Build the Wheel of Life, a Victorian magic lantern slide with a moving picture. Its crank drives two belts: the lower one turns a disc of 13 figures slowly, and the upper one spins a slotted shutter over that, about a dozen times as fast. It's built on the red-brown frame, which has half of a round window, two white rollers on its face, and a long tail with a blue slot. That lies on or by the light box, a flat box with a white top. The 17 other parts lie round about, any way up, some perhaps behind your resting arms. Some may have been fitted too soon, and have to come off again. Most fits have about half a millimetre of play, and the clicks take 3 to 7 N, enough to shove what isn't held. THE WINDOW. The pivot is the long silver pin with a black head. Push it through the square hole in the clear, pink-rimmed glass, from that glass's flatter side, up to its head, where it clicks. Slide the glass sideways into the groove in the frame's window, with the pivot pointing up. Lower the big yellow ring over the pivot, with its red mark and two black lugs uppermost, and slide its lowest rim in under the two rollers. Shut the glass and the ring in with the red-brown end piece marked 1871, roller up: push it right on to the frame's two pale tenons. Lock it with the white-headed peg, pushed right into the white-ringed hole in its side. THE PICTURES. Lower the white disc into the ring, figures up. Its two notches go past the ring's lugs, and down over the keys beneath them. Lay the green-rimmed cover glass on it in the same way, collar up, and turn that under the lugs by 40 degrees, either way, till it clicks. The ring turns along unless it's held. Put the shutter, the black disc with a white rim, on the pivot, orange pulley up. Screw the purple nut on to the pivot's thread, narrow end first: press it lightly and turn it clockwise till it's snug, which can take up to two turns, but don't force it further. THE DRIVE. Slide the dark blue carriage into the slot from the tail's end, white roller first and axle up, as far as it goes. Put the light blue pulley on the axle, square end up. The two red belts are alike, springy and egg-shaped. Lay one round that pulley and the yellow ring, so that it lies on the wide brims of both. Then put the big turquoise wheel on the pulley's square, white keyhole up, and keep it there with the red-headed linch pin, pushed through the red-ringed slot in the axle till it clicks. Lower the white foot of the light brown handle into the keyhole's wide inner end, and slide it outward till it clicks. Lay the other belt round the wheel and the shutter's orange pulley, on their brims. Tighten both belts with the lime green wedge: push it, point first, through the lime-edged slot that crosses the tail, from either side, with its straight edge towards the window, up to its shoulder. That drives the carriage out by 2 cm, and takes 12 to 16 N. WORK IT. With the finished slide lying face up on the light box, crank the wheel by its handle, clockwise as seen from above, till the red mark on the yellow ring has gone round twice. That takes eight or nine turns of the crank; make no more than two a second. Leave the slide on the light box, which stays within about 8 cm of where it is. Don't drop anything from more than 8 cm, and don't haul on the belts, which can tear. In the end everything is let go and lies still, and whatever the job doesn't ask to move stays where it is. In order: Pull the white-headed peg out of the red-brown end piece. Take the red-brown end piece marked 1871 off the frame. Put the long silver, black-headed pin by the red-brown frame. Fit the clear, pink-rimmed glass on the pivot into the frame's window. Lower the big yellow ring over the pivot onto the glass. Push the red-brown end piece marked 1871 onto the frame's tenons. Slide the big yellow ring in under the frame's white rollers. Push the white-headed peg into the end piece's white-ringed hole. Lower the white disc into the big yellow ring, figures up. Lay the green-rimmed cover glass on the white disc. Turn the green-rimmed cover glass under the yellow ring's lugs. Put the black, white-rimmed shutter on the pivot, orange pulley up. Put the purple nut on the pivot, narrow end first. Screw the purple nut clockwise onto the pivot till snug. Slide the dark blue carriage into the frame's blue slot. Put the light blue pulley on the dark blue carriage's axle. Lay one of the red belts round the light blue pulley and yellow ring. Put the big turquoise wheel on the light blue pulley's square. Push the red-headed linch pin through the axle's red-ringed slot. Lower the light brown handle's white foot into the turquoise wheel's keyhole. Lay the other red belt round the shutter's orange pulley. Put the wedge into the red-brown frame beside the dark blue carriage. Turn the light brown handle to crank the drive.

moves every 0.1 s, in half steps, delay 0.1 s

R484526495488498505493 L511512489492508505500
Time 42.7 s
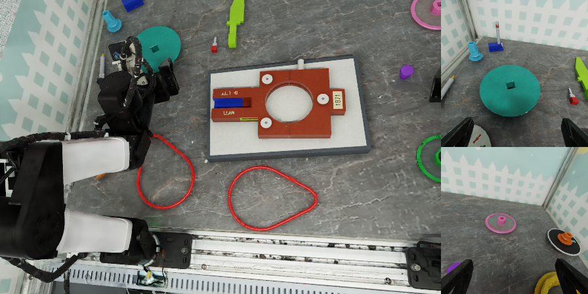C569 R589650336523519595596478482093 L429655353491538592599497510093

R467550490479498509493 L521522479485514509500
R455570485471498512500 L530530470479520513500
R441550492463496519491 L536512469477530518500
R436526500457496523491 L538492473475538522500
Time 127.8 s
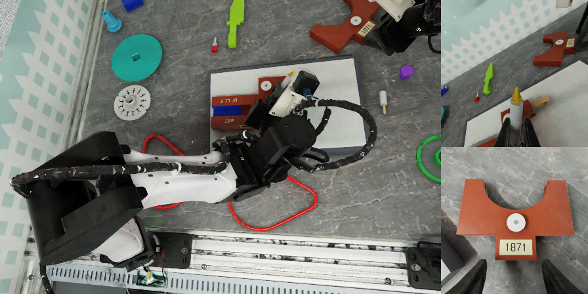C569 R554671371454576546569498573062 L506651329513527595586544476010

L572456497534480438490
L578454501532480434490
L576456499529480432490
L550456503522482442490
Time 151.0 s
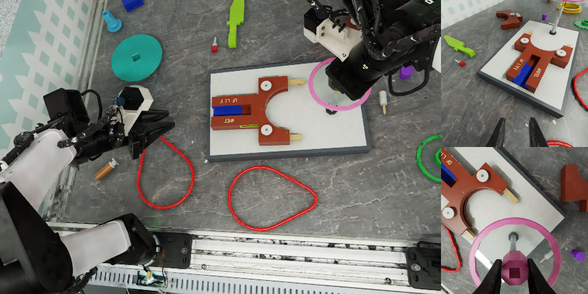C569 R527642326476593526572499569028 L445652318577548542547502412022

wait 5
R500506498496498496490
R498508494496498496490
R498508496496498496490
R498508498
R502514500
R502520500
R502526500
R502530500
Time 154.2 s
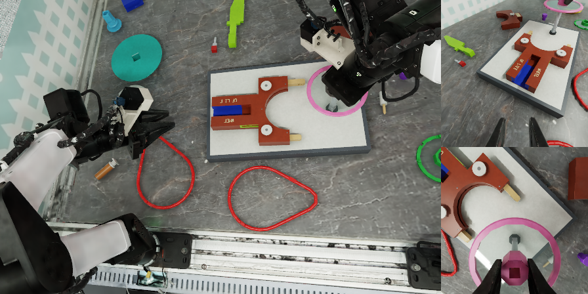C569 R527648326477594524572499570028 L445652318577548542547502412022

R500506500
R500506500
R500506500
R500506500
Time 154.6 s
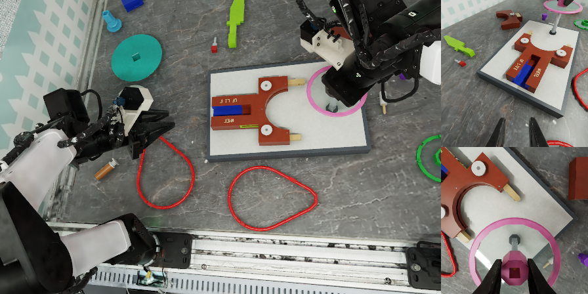C569 R527648326477594524572499570028 L445652318577548542547502412022

R500510500
R502516498
R502514498
R500508500
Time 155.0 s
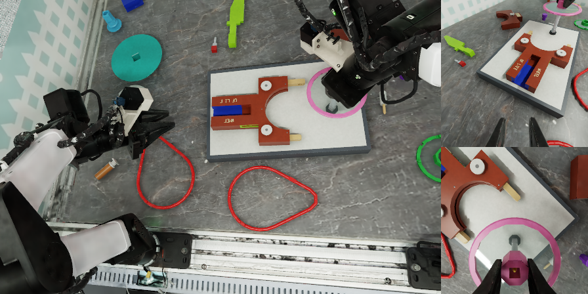C569 R527650325477595524572500570028 L445652318577548542547502412022

hold
hold
hold
hold
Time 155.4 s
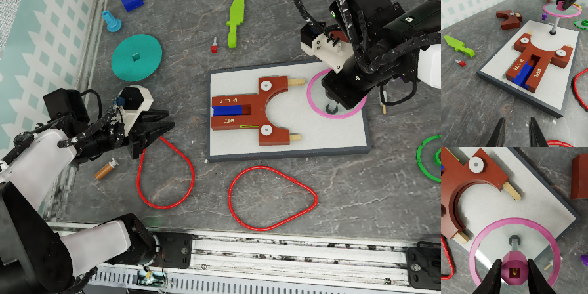C569 R527650325477594524572499570028 L445652318577548542547502412022

R502506498
R504510494498500498490
R505514492496500496490
R507516489494500496490
R509520487494500494490
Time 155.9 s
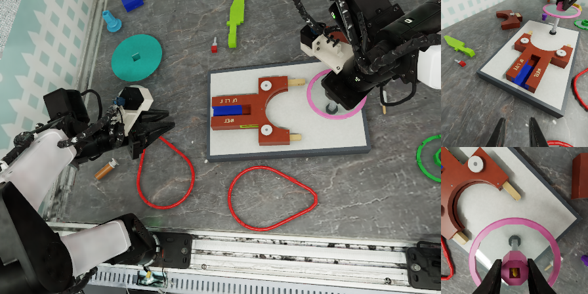C569 R527651326477594524572499570028 L445652318577548542547502412022

R509524485492500495490
R511528485492500495490
R509532487492500495490
R507532489494500494490
R505532492494500496490
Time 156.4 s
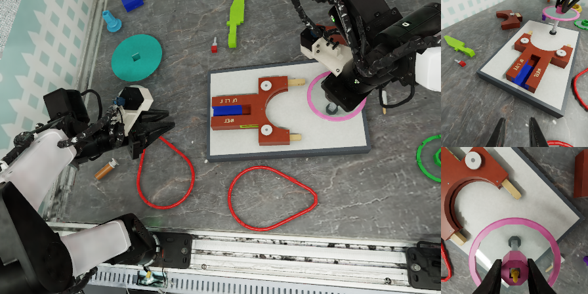C569 R527653325478595524572500570028 L445652318577548542547502412022

R505532492
R504528494
R502528496498500498490
R502528496
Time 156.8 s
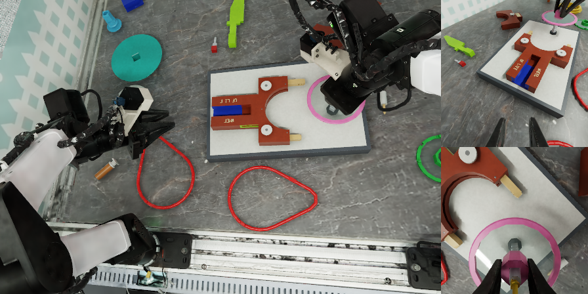C569 R527657325478595523572500570028 L445652318577548542547502412022

R500526498500500500490
R500526498
R498522500
R500520498
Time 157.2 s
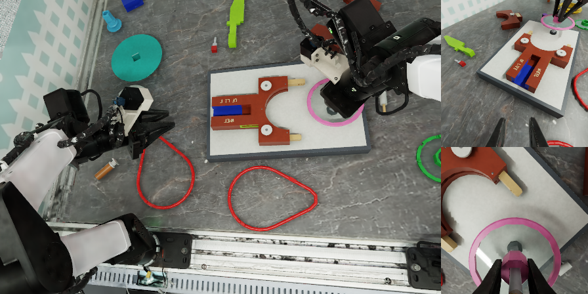C569 R527660325478595523572499570028 L445652318577548542547502412022

R500520498
R500518496
R500520496
R500520496
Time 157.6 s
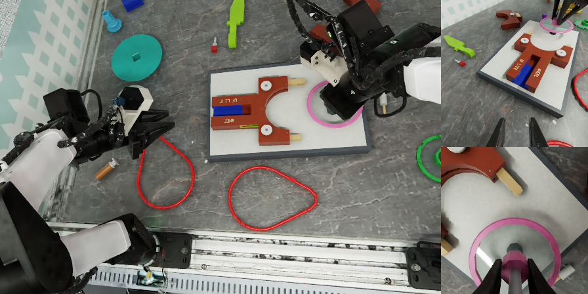C569 R527662325478595524572499570028 L445652318577548542547502412022

R502518494
R502514494
R501514492
R503514492
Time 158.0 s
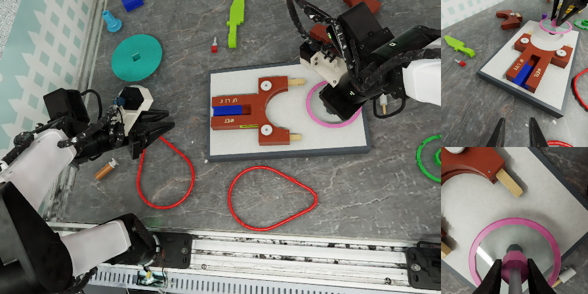C569 R527662326477594525572499570028 L445652318577548542547502412022

R503514492
R503512492
R503510492
R501506492
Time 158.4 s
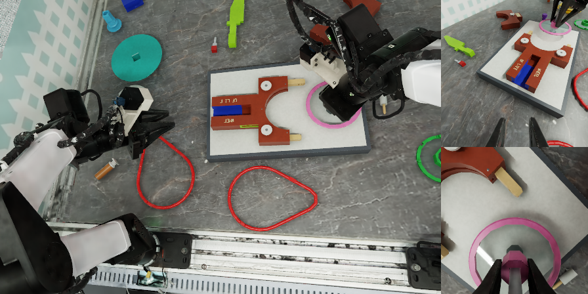C569 R527663326478594524572499570028 L445652318577548542547502412022

R501504492
R501504492
R501504492
R502502494
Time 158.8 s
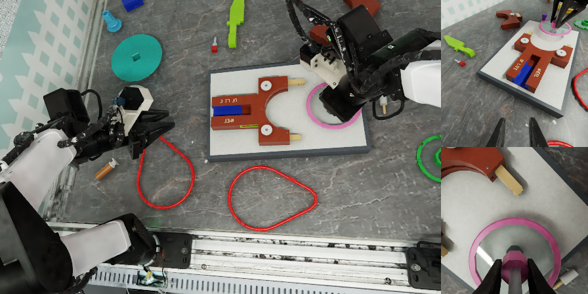C569 R527664325478595524572499570028 L445652318577548542547502412022

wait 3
R500504498
R500508500
R500514498
R502520496
R502522496498500500490
